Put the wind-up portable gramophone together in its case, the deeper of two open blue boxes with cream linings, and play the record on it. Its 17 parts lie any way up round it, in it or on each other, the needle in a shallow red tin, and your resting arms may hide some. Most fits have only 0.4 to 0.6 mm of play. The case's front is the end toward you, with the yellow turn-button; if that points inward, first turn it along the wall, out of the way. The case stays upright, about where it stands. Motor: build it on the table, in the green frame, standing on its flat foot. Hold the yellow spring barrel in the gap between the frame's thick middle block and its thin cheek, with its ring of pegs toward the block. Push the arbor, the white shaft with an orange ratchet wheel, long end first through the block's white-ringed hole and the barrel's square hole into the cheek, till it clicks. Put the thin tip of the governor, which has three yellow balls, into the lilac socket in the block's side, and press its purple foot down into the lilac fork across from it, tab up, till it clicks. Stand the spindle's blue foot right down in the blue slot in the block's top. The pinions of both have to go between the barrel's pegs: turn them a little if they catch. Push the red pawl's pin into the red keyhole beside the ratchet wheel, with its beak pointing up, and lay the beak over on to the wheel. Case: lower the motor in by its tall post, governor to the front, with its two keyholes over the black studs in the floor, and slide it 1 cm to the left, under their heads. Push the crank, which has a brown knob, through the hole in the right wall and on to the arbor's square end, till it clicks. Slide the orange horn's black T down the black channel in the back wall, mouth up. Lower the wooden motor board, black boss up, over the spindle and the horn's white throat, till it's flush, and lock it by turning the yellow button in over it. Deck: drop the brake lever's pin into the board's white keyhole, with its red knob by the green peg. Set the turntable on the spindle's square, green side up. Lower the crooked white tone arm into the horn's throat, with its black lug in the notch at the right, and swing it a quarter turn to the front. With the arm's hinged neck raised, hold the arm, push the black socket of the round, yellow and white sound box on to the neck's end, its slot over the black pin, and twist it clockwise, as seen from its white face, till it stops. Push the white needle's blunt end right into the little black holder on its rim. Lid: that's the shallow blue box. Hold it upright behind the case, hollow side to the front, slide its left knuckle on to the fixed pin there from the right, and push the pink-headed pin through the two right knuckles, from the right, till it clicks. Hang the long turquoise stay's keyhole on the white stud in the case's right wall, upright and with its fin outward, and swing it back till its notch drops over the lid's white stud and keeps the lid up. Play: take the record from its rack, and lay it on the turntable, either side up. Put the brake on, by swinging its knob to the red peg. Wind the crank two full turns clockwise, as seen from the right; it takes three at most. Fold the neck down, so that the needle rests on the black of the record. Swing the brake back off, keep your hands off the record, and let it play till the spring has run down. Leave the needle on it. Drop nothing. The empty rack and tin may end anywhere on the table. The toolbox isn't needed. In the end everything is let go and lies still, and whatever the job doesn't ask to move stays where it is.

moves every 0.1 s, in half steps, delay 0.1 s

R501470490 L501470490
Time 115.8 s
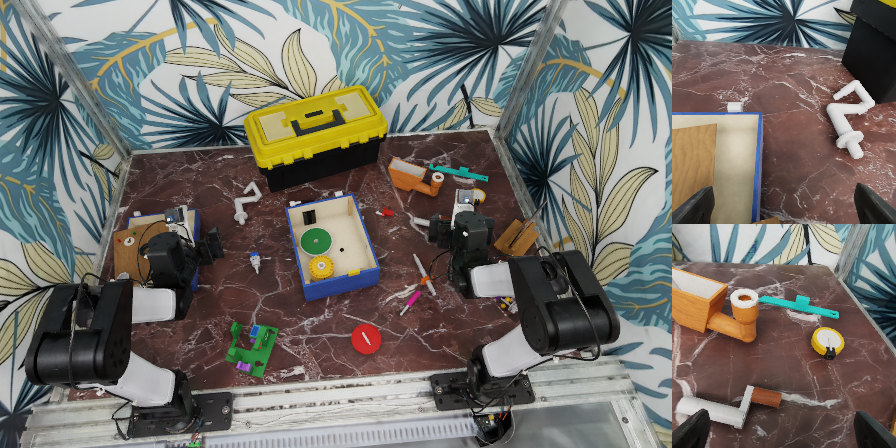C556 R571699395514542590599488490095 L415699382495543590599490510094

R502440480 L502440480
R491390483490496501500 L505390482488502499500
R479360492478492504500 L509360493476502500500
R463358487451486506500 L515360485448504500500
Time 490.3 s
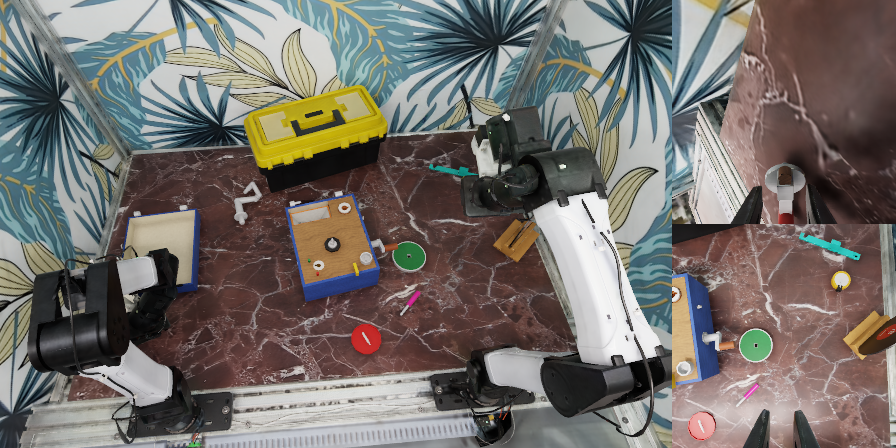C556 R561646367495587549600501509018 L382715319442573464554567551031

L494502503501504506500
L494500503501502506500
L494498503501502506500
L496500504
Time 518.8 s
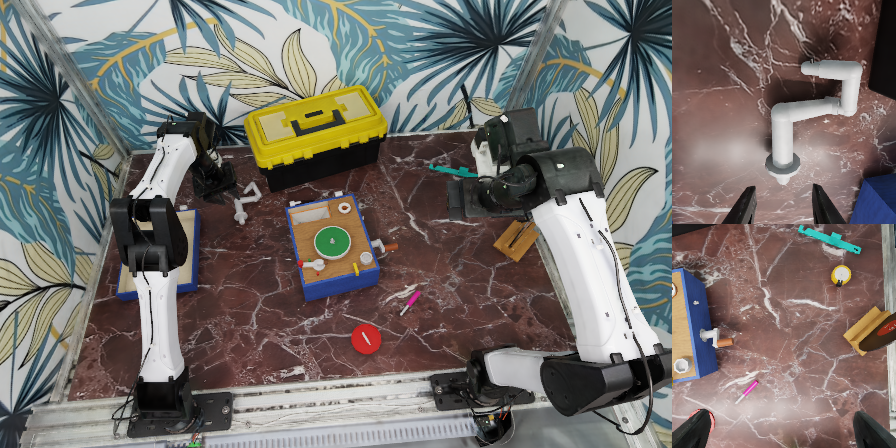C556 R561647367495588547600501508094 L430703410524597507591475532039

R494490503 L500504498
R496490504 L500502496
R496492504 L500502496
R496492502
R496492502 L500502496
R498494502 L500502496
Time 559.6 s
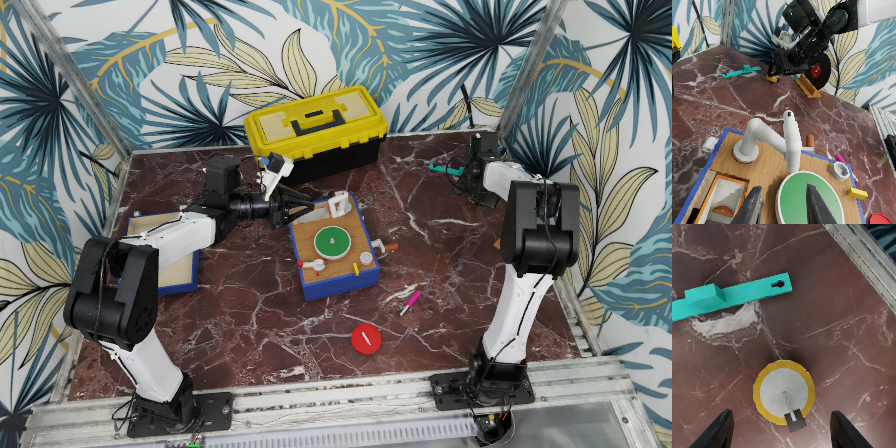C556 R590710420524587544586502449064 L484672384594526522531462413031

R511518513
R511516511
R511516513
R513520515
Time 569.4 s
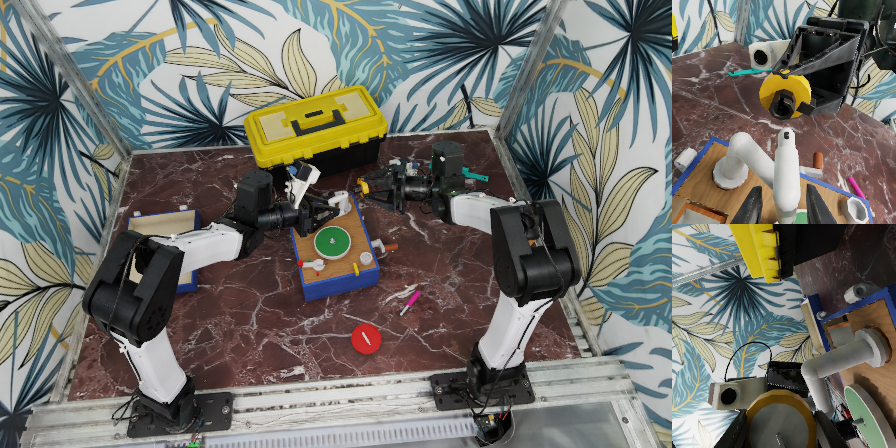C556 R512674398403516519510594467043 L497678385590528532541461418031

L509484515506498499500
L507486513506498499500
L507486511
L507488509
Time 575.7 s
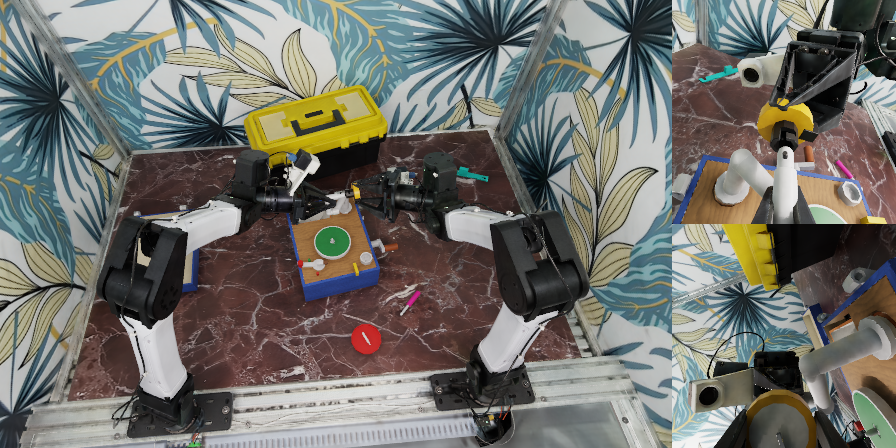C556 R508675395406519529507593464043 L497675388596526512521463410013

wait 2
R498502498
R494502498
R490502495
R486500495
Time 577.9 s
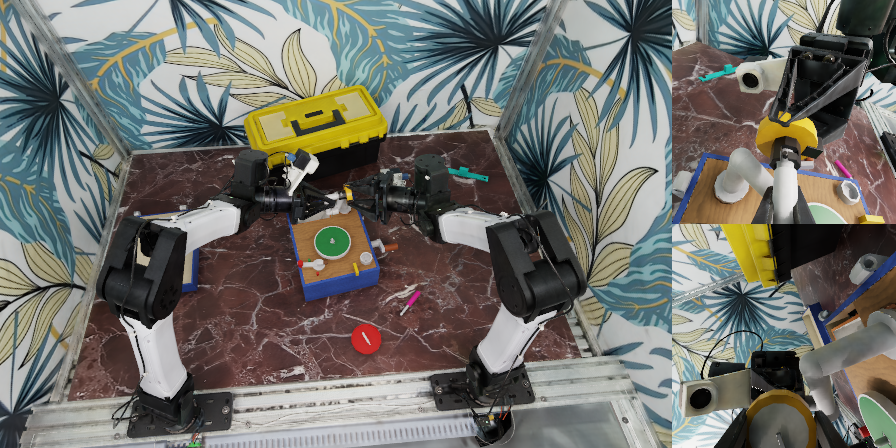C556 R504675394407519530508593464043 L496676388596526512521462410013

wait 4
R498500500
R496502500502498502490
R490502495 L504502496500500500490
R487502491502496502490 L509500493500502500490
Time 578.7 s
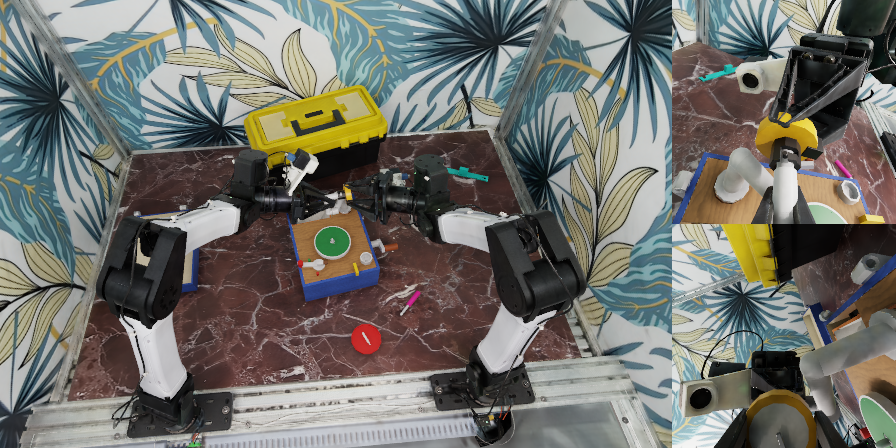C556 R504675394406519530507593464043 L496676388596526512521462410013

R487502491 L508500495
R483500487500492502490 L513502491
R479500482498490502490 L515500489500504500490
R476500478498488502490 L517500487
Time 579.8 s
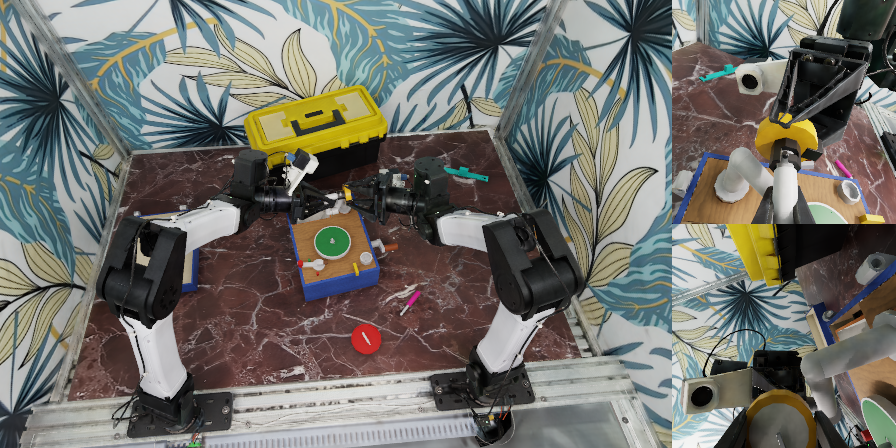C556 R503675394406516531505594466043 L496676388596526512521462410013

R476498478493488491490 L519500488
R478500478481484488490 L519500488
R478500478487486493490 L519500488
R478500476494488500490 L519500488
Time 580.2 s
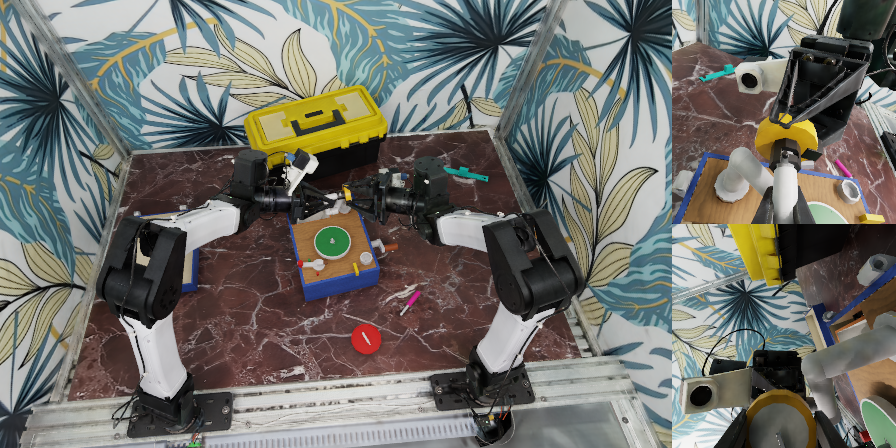C556 R503675394406517530506594466043 L496676388596526512521462410013

R480500476500490502490 L519500486
R480500476500490502490 L519500486
R480500476498490502490 L519500486
R480500476498490502490 L519500488
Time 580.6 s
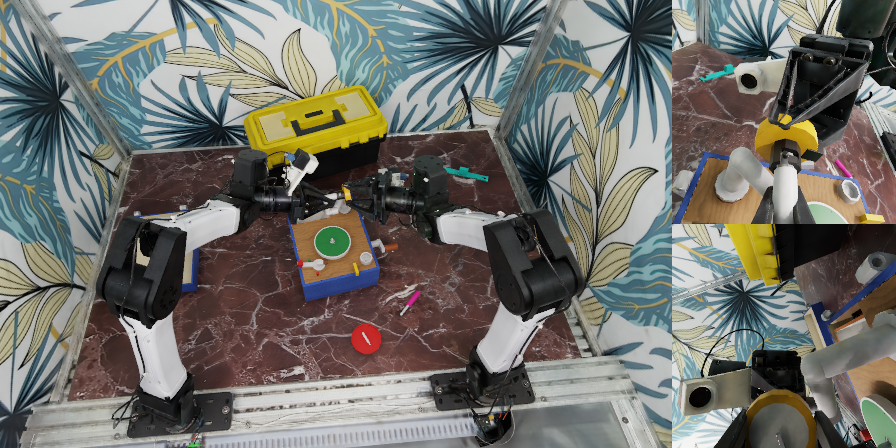C556 R503675394406518530507594465043 L496676388596526512521462410013

R480500476498490502490 L519500486
R480500476498490502490 L519500486
R480500476498488500490 L519500488
R480500476498488500490 L519500488
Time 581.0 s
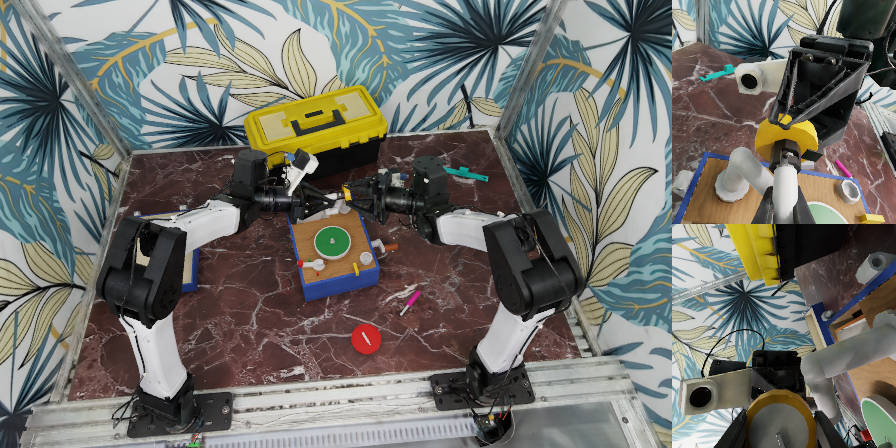C556 R503675394406517530506594465043 L496676388596526512521462410013

R480500478484490497490 L519500488
R480502480472492494490 L519500486
R480502480461492491490 L519500488
R480502480451492490490 L519500488
R480504480445494487490 L519500486
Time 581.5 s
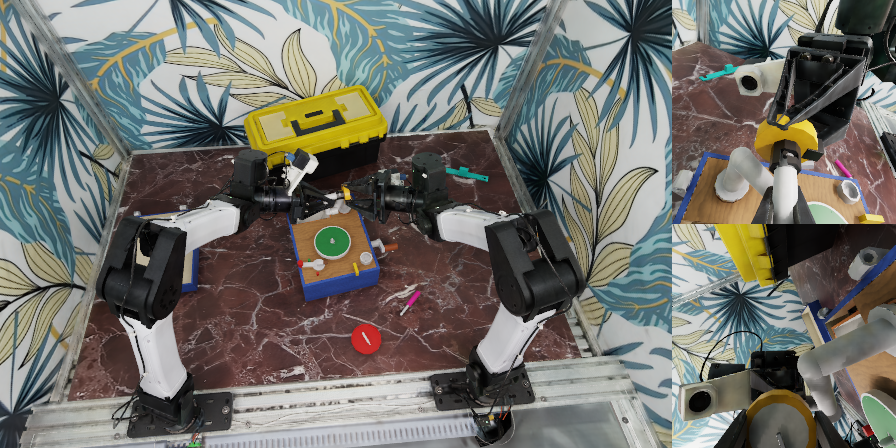C556 R503675394406522528508591458043 L496676388596526512521461410013

R482504478443494487490 L519500486
R482504478441494487490 L519500486
R482504478441496487490 L521500486
R482504478441494489490 L521500486
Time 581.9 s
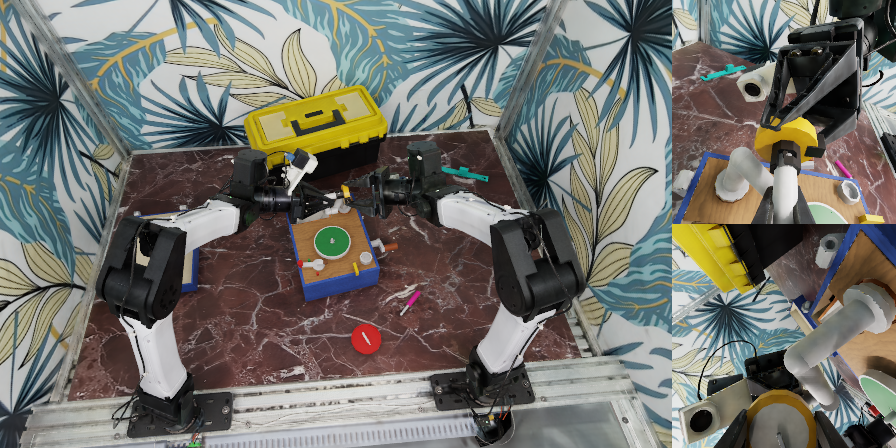C556 R503675394408533522513579440043 L496675388596526512522461410013

R482504476441494489490 L521500486
R482504476441494491490 L521500486
R482504476443494491490 L521500486
R482504476443494491490 L521500486
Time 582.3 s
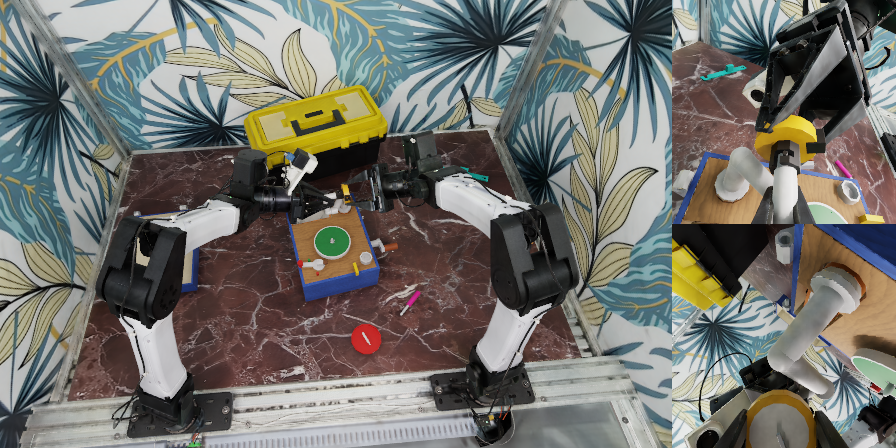C556 R503676393411543514517561423043 L496675388596526512522461410013

R482504476443494491490 L521500486
R484504479442494493490 L521500484
R484506479446496494490 L521500484
R488506481452496496490 L521500484
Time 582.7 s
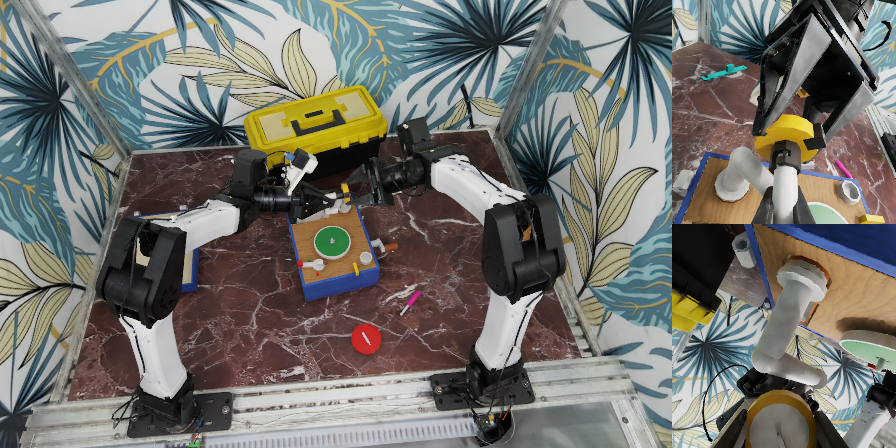C556 R503676393414550503520541411043 L496676388596526512522461410013

R489508483456498494490 L521500484500506500490
R491508485458498497490 L521500484500506500490
R495508488460500497490 L521500484
R497508490460500497490 L521500484500506500490
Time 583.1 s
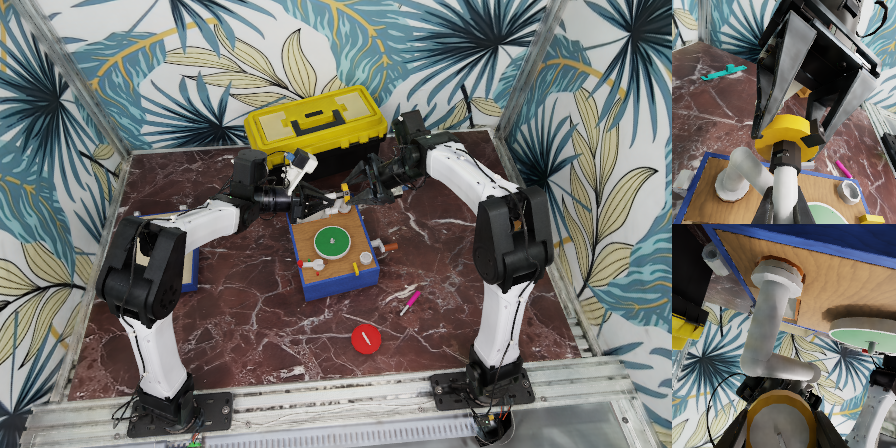C556 R503677393416554496521525405043 L496676388596526512522461410013

R499508490460502497490 L521500484500506500490
R500500500500500500490 L521500484500506500490
R500500500500500500490 L521502484502506500490
R502500498 L521502484502508500490
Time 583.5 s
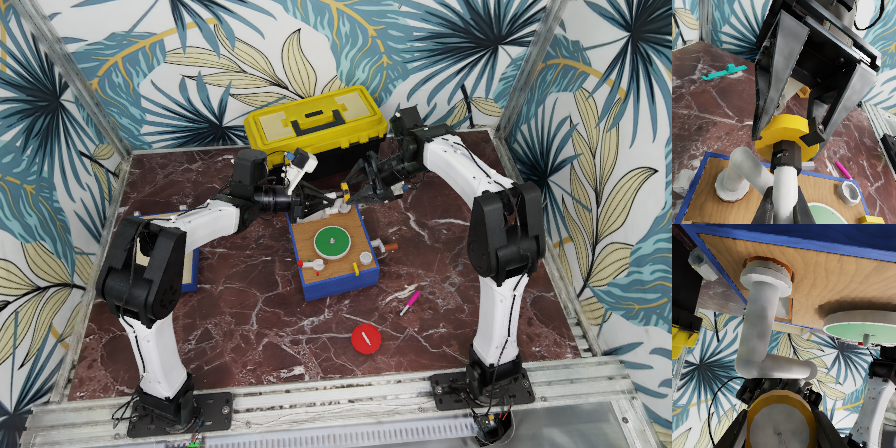C556 R503677393417554492522519404043 L496675388596526513522461411013

R504500498 L521502484502508500490
R506500499 L521502484502506500490
R506500497 L521502484502508500490
R508498497 L521502484502506500490
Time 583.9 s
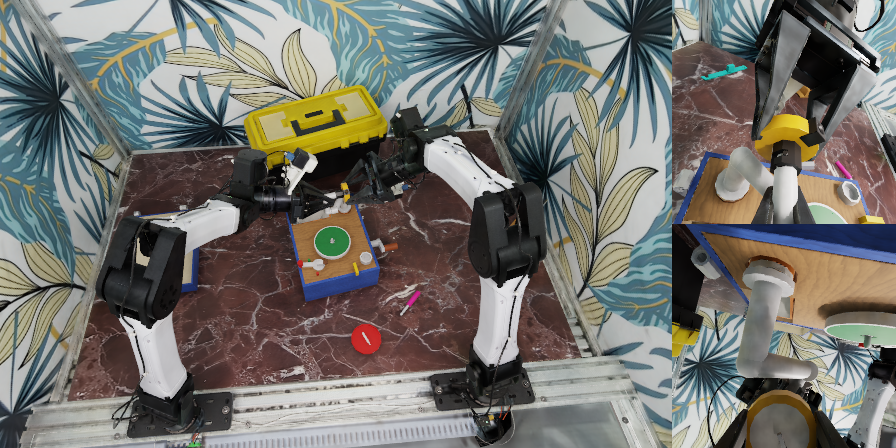C556 R503677393416554492522520405043 L496675388596526513522461411013

R510498497 L521500484502506500490
R512498495 L521502484502506500490
R512498495 L521500484502508500490
R512498495 L515502487500506500490
R514498495 L511502491500504500490
R514498495494502500490 L511500491
R514498495494502500490 L506502495500502500490
R517498493494502500490 L502502498500500500490
R517498493494502500490 L502502500
R517498493494502500490
R517498493494502500490
R517498493494502500490
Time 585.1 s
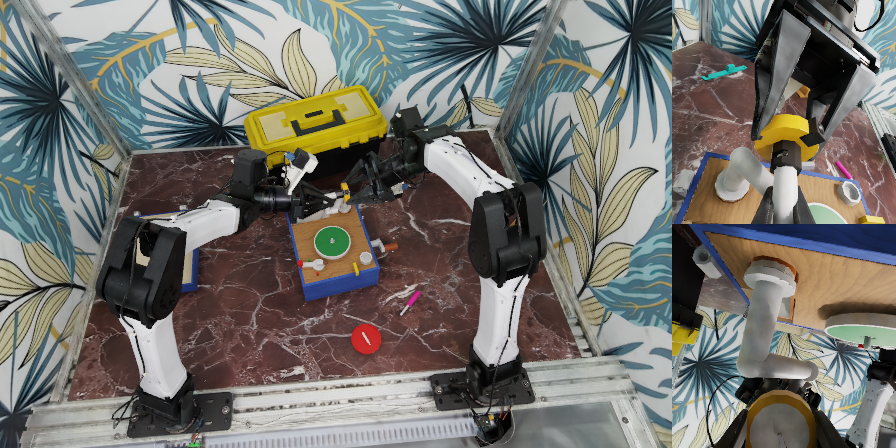C556 R503677393416554492523521405043 L496675388596526513522461411013

R515498493494502500490
R511498491494502498490
R511498491494502498490
R509498493494502498490
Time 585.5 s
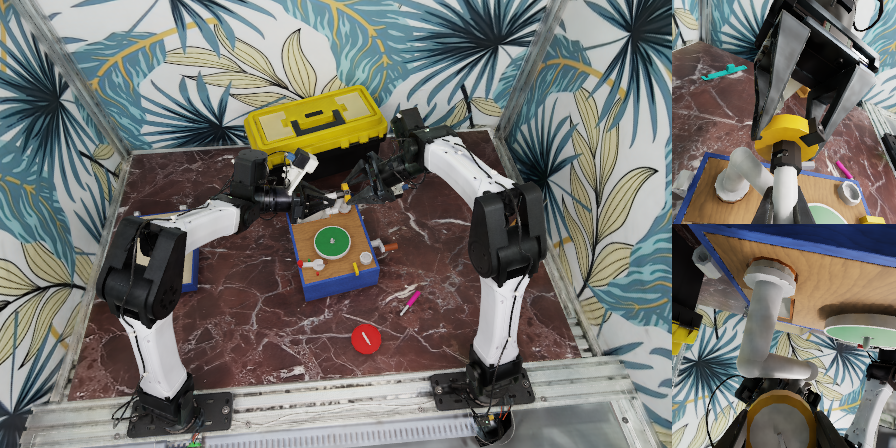C556 R503677393416554492523521405043 L496676388596526513522461411013

R509498493494502498490
R508498495
R506498495
R506498495
R506498495
R506498495
R506498495496502498514
R506498495496502498512
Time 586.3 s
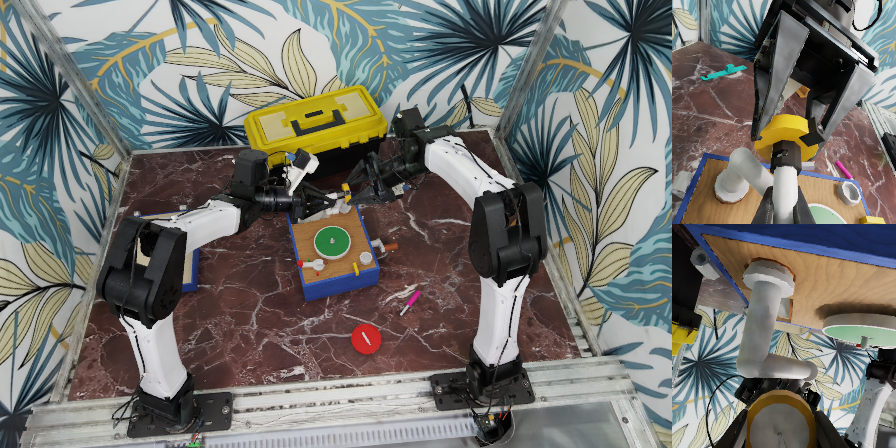C556 R503677392416554492523521405043 L496676388596526512522461410013

R506498497496502498511
R498498504
R492502505
R492502505
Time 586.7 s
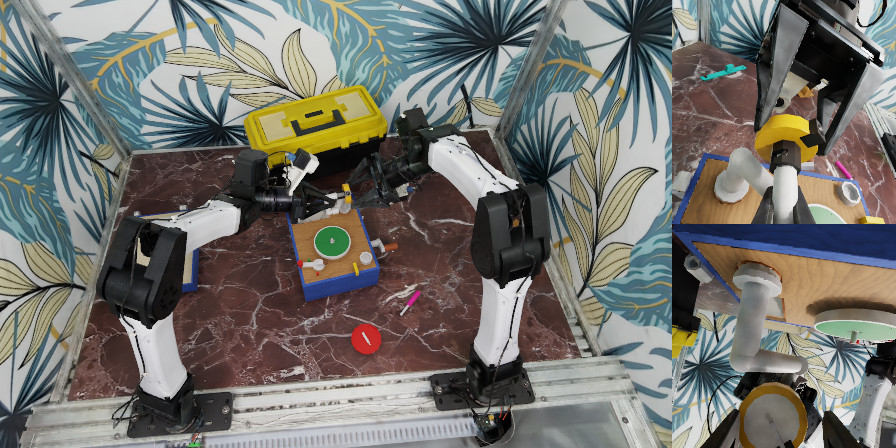C556 R505676391417555491522517404055 L496676388596526512522461410013

R492502505
R492502505
R507494509
R523486510
R543466514
R561450513
R533432491512486495500
R495426461517474489500
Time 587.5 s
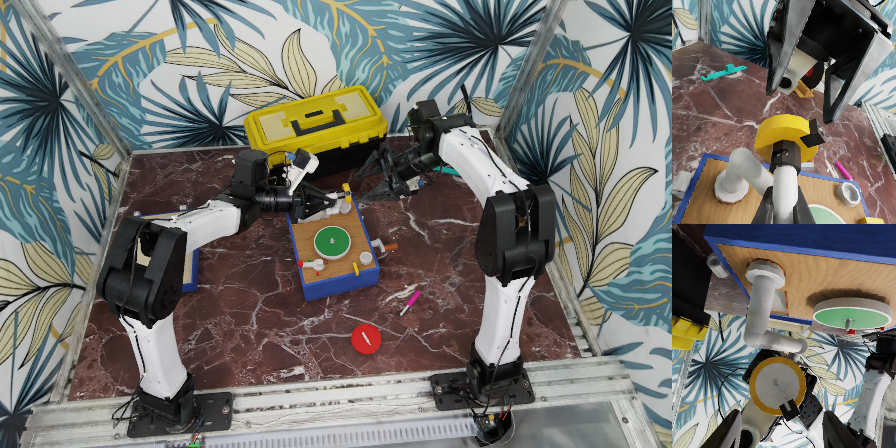C556 R512670393417556493520518404055 L496675388596526512522461411013

R455476416526456478500
R435528384533442469500
R441570367539436463471
R456578374547434464471
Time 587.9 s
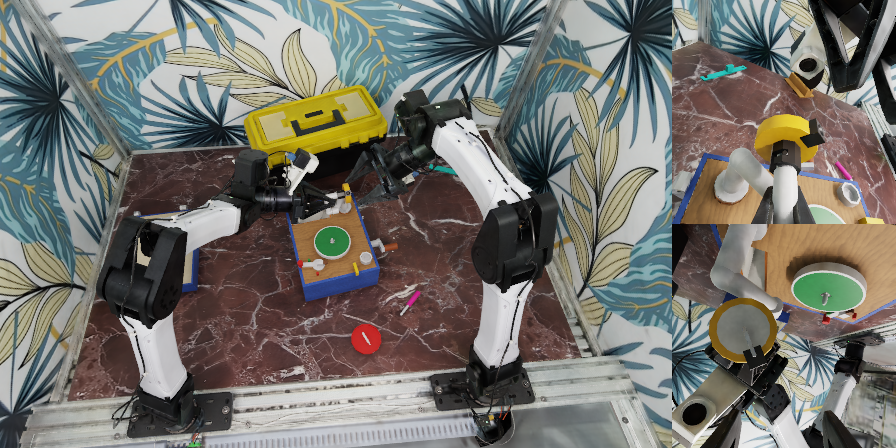C556 R506665380426565483542525413048 L496675388596526512522461411013

R477576390557434467485
R484572404562432473500
R493570413564430475500
R499570420564428479500
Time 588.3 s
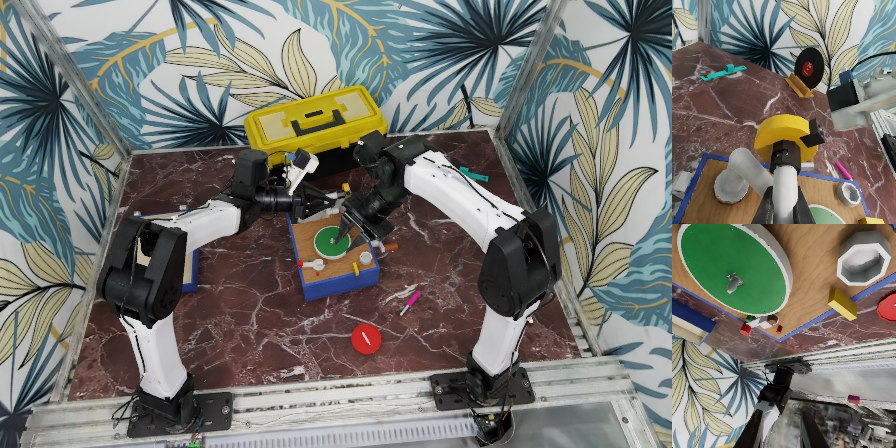C556 R501676356448581473574527438026 L496675388596526512522461411013

R508568428564428481500
R514566433562426483500
R519562441561426485500
R523562446561424485500
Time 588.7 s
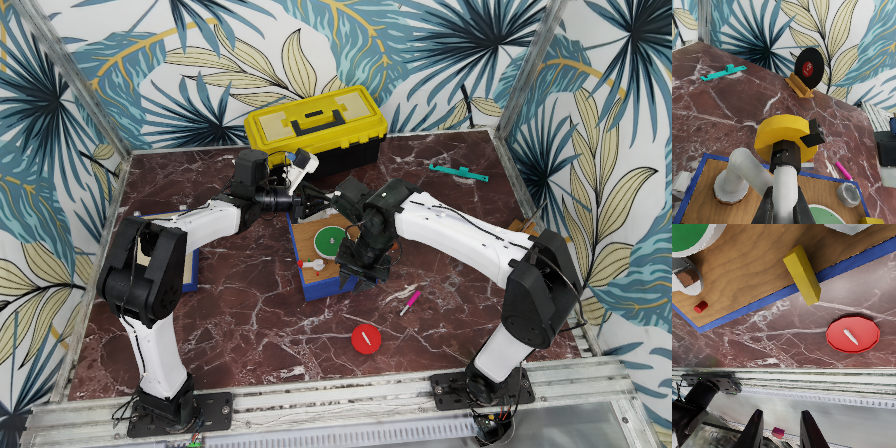C556 R504686338468592478594527478026 L496675388596526512522461411013

R528560454561424487500
R531558460561424487500
R535554471559426489500
R536552475559424491500
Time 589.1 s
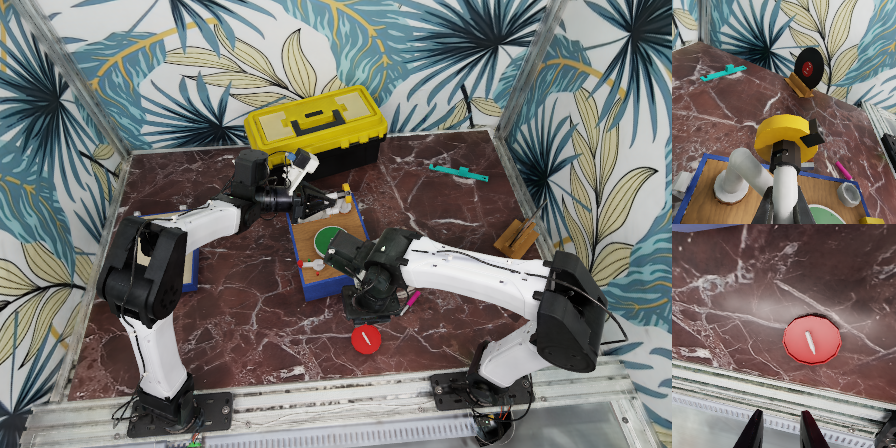C556 R511695324484598491596518522026 L496675388596526512522461411013

R525540490551438494500
R514530503542452498500
R495514518530470502500
R486506519520482504500
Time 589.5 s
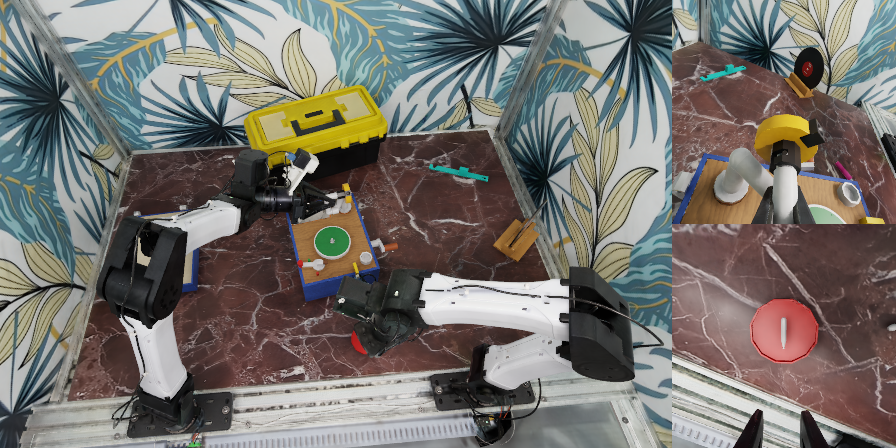C556 R518702319491599506585505552026 L496675388596526512522461411013

R480502518514490505500
R481500514510492505500
R481502510510494505500
R483502511508494505500
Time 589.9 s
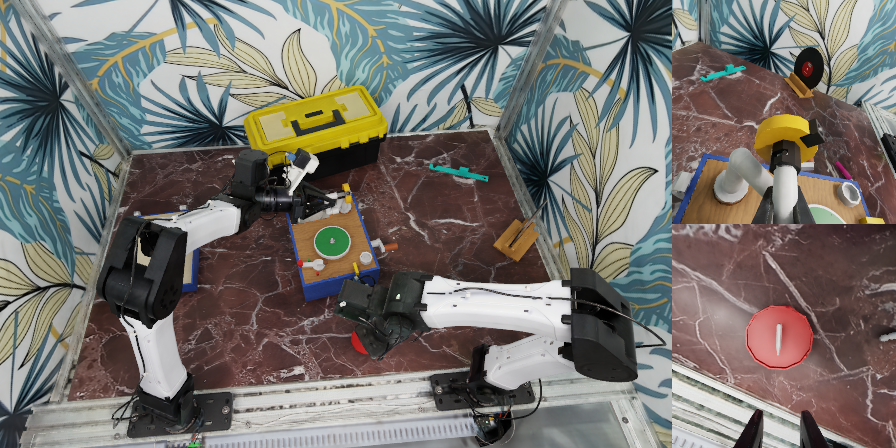C556 R518702320490599510583503555026 L496675388596526512522461411013

R485502507506496504500
R492502505
R496504502
R500504500
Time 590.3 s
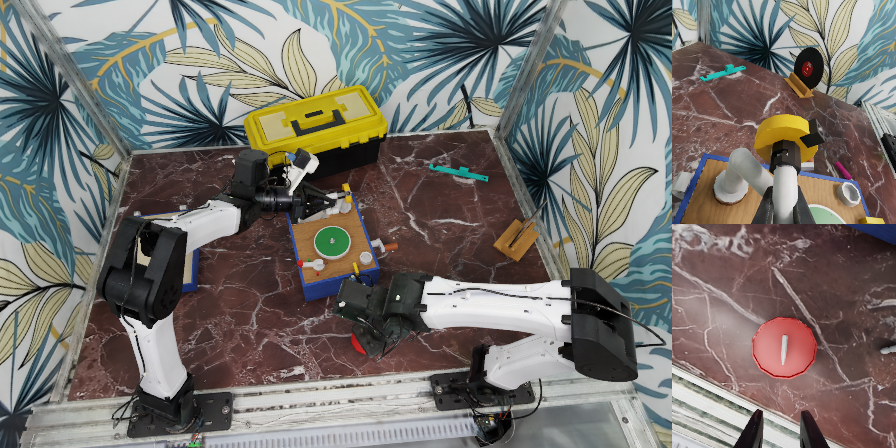C556 R516702321487598513582503557026 L496675388596526512522461411013

R502504498
R502504498
R502504498
hold
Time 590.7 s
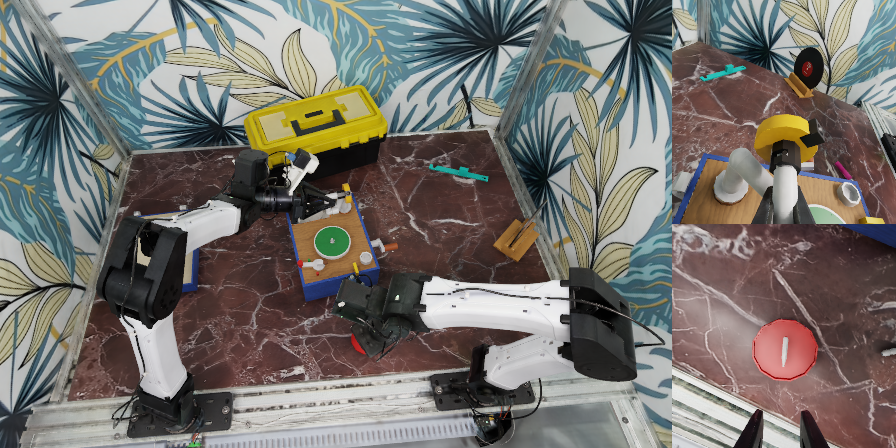C556 R516702321487598513582503557026 L496675388596526512522461411013

hold
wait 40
R498522502500504500500
R496538504500510500500
R494548505500512500500
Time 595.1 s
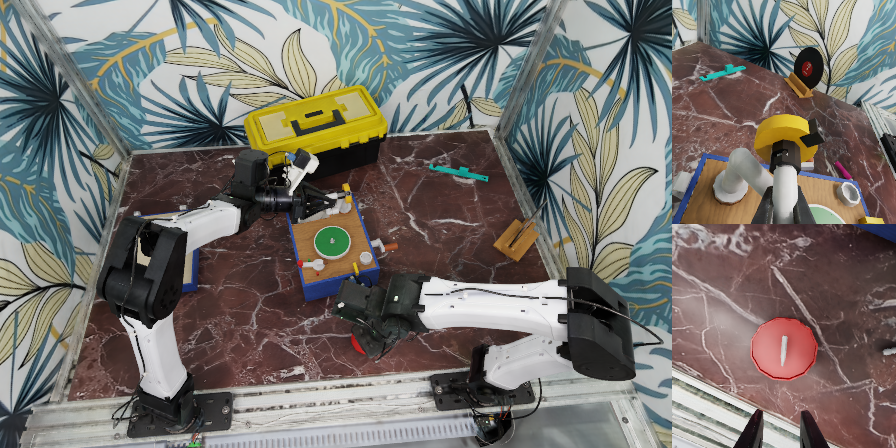C556 R516704321489599512582502557026 L496676388596526512522461411013

R485540509502514504500
R479528512503512508500
R479522512505510508500
R483518513505508508500
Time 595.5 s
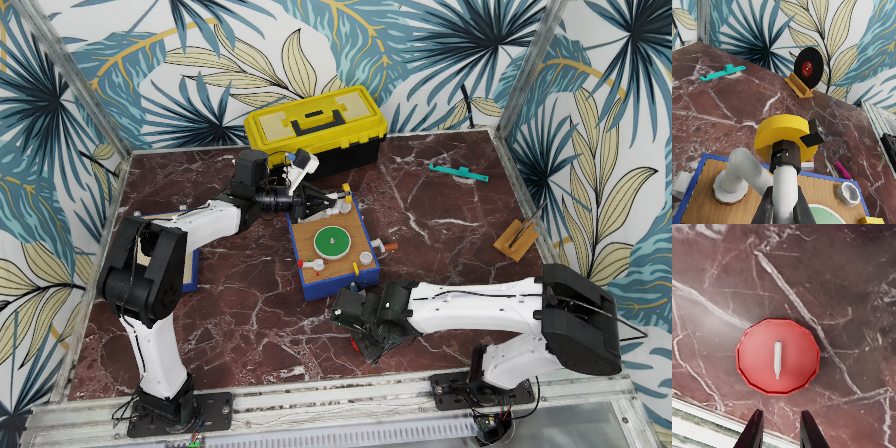C556 R517711321492599511585501553026 L496676388596526512522461411013

R485518513503506506500
R487516513504504504500
R487516513504506504500
R489516513504506504500
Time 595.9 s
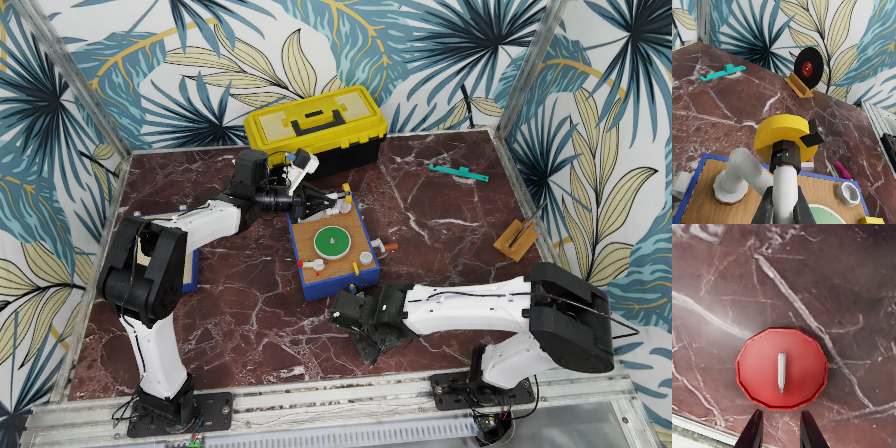C556 R516714321491599512585501552026 L496676388596526512522461411013

R491510511504506504500
R491504511504504504500
R493500511504504504500
R495500512504504504500
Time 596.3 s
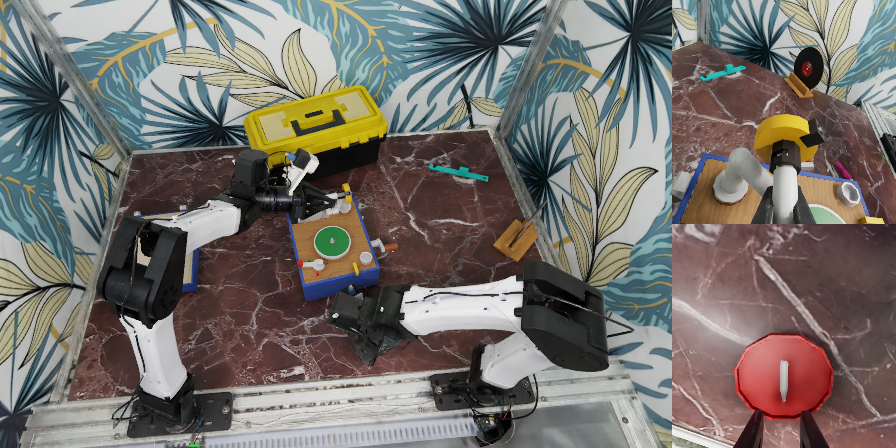C556 R515715321491599512586502552026 L496676388596526512522461411013

R495500512504504504500
R495500510504504502500
R495500508
R497500508
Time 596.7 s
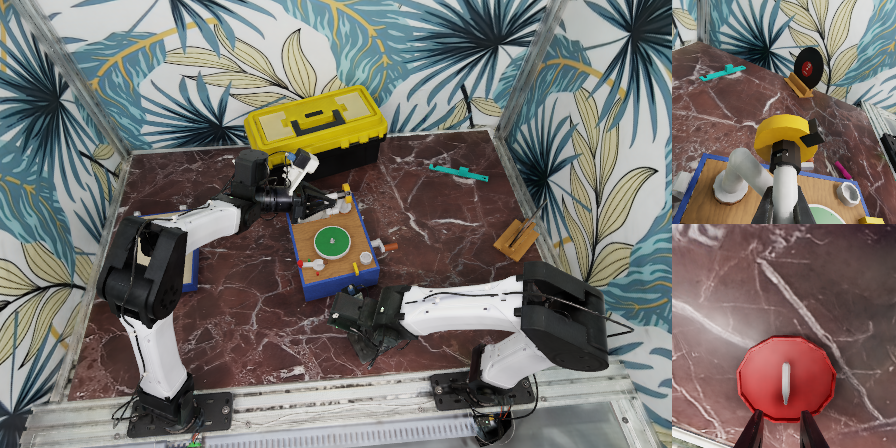C556 R515715321490599512586502551026 L496676388596526512522461411013

R500500506
R500500504
hold
hold
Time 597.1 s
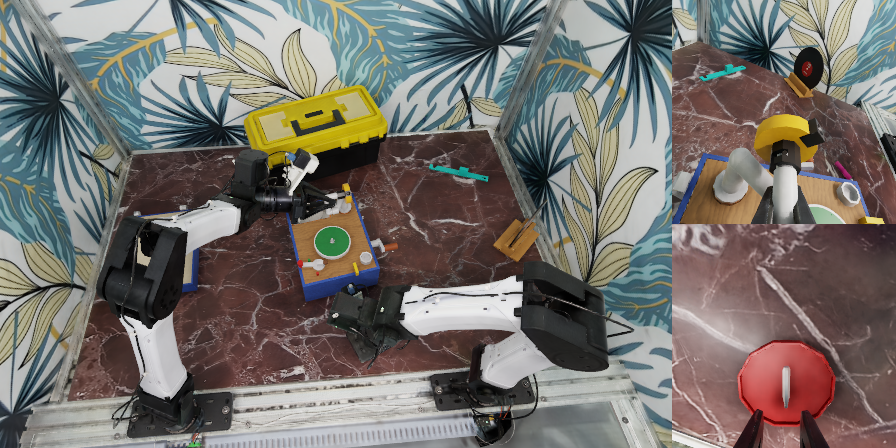C556 R514715322489599513586502551026 L496676388596526512522461411013

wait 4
R500504506502500502500
R497508510
R497508510
R499512508502496502500
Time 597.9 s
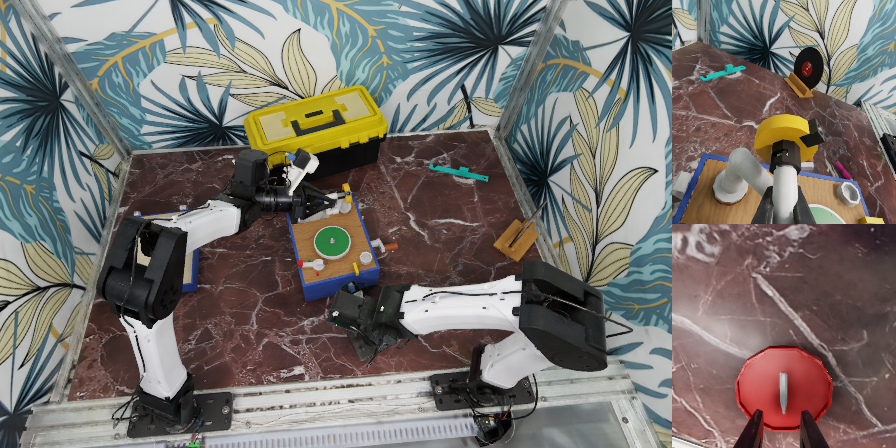C556 R514716323489598514587502549026 L496676388596526512522461411013

R500514504
R500514502
R498514500
R498514500
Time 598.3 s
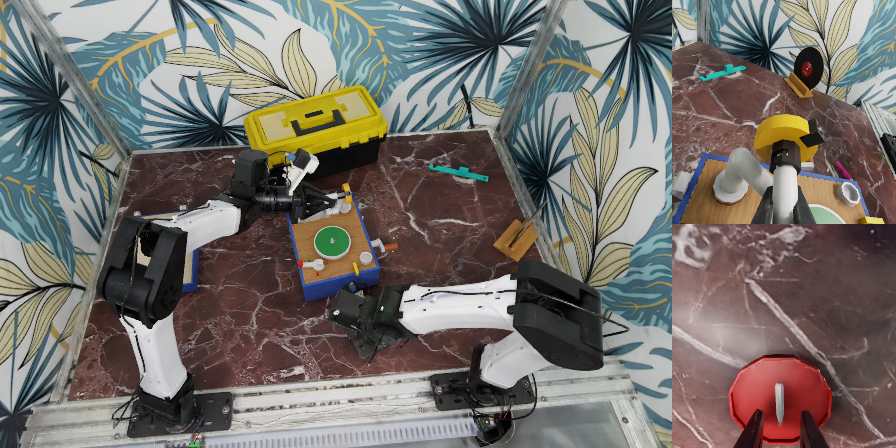C556 R514717324489598515587503549026 L496676388596526512522461411013

R500514500
R500510500
R500506500
R500506500
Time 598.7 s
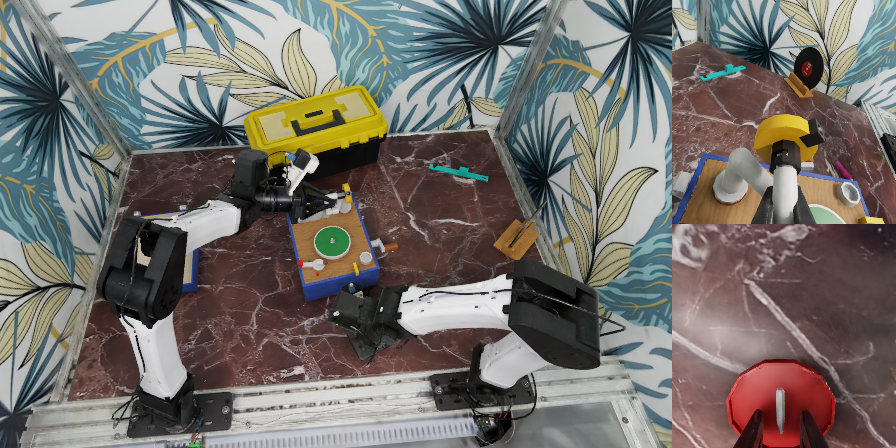C556 R514719324488598515587503549026 L496676388596526512522461411013

R500506500
R500506498
R500500500500500500500
hold
